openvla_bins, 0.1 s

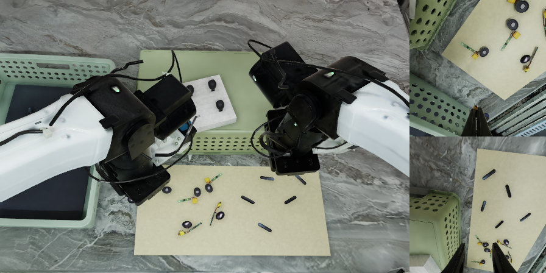R 128 35 653, -6 35 94, 11 93 -34, 33. L -111 82 636, -6 44 89, 67 68 -29, 3. Camera 712, 6 -44 -90

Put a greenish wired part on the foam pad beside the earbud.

128 128 128 128 128 128 90 120 120 125 127 133 137 0
